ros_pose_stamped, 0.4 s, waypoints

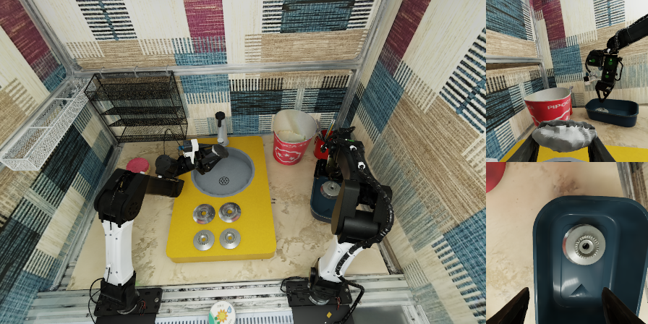R 366 -409 124, 26 -11 -96, -33 -94 2, 71. L 425 9 237, 20 -94 26, -96 -24 -16, 45. Camera -147 -75 853, 64 -1 -77, -4 -100 -2
right_pose: {position: {x: 0.3656, y: -0.4091, z: 0.1241}, orientation: {x: 0.976, y: -0.165, z: 0.137, w: 0.036}}
right_gripper: {position: 0.0715}
left_pose: {position: {x: 0.4245, y: 0.0085, z: 0.2371}, orientation: {x: 0.437, y: -0.421, z: 0.657, w: 0.448}}
left_gripper: {position: 0.0454}

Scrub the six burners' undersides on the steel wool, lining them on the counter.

right_pose: {position: {x: 0.3788, y: -0.4502, z: 0.0489}, orientation: {x: 0.974, y: -0.181, z: 0.134, w: 0.028}}
right_gripper: {position: 0.0710}
left_pose: {position: {x: 0.4262, y: 0.0107, z: 0.2368}, orientation: {x: 0.437, y: -0.420, z: 0.659, w: 0.445}}
left_gripper: {position: 0.0405}
